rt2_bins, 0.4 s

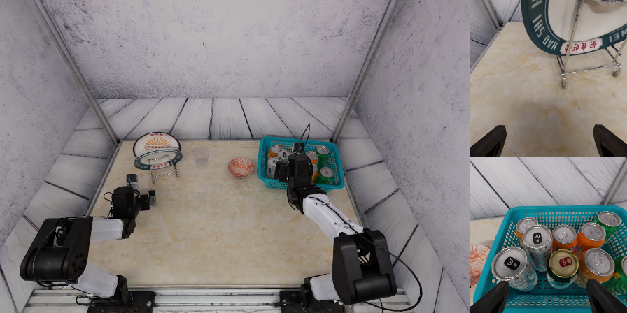R 424 -277 191, 88 -11 -47, -14 -99 -3, 78. L 384 329 70, 86 13 -50, 11 -99 -6, 88. Camera -140 -64 884, 66 0 -75, 0 -100 -1

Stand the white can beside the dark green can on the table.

0 143 153 141 135 167 121 28 128 128 128 128 128 128 0
